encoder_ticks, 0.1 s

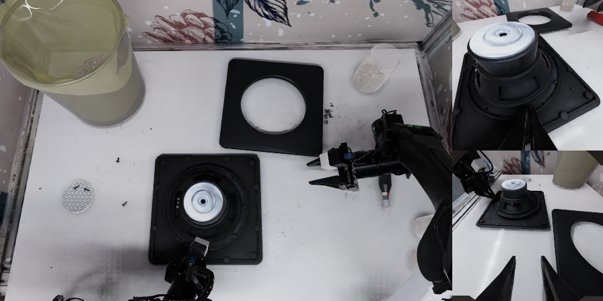R joints -6 118 77 -67 -60 -109, 335 -193 98, -5 88 -48, 100 6 0, 41. L joints -79 81 17 12 -44 -41, 163 68 48, 77 -31 -56, -37 -93 -1, 7. Camera 147 2 848, 31 1 -95, 0 -100 -1
1983,3388,2929,1283,1368,805,41,1146,2968,2241,2183,1545,1577,7

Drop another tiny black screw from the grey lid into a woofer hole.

1983,3388,2929,1283,1368,805,40,1143,2986,2252,2171,1542,1567,0
